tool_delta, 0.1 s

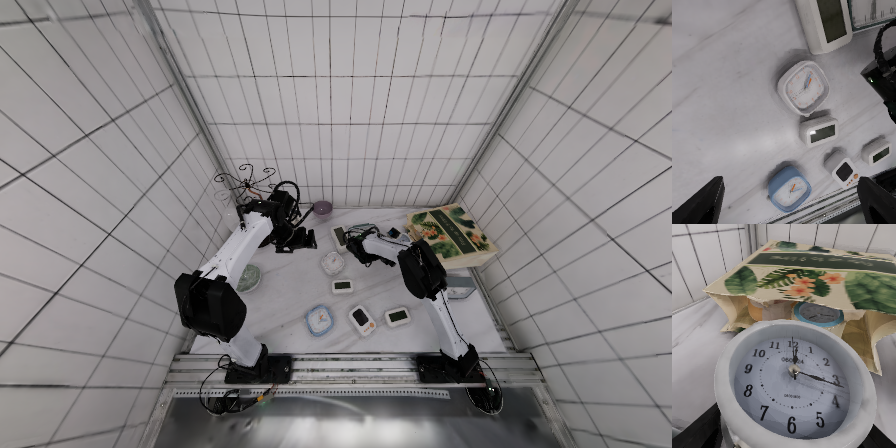R 261 707 473, 84 31 44, 48 -6 -87, 82. L -119 596 394, 36 93 13, 93 -35 -6, 92. Camera 800, 0 76 65, 100 0 0

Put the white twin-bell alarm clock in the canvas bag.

R486511515495503489459 L500500500500500500501
